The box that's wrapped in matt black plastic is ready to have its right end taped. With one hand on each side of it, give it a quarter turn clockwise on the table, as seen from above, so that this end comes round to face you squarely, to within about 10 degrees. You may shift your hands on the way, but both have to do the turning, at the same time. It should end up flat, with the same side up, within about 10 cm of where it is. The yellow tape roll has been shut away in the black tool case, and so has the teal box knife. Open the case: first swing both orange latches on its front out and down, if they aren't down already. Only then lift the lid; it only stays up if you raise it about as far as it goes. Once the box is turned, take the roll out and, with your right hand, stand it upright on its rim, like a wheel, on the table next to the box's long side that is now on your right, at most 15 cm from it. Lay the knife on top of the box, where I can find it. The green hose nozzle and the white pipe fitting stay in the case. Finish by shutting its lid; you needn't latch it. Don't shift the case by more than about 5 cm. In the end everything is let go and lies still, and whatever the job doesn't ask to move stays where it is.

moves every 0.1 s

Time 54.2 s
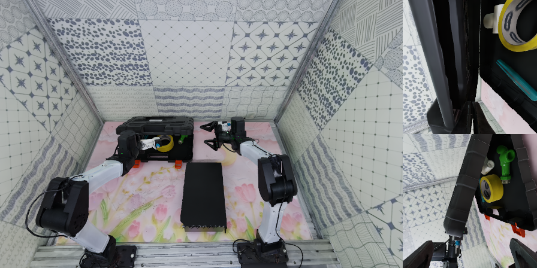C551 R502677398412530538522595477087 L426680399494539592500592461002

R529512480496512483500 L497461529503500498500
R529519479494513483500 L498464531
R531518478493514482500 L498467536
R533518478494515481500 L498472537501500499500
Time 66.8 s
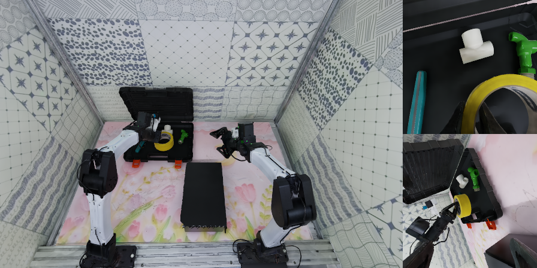C551 R515678388431552551540586467087 L441703413517583553597496474017

R491485489502501501500 L520429499511504490490
R490482486 L528431495510506488490
R488480483502502501500 L537433491508508485490
R490480488503501501500 L532435493509507486490
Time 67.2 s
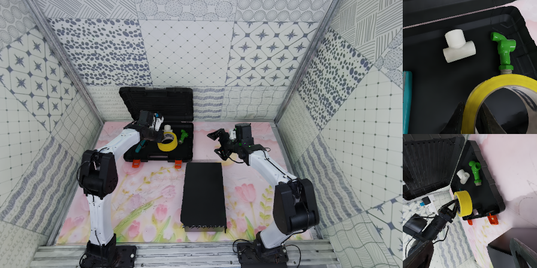C551 R512676383431551551539586467087 L448701410525583549595489470017

R491480489503501501500 L533435493509507486490
R492481488502502501500 L535435491509508484490
R488480484 L540434489508509482490
R490482486 L534435492509508484490
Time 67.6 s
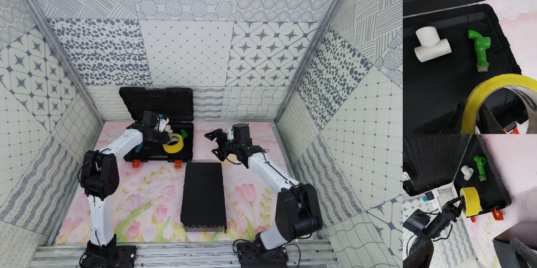C551 R509673381431550552539586468087 L455699407534583545592481465017

R492483487 L534435492509508485490
R493485486501502500500 L536435490508509483490
R490484483 L540434488507510482490
R492485485 L533437491508508484490
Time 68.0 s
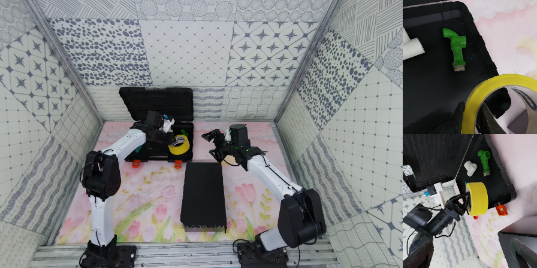C551 R505668377430549552538587469087 L466697402547580537586469459017

R493484487 L533438491508508484490
R497489491 L524442494509505486490
R498491493 L524442494509505486490
R500491495 L525442494509506486490
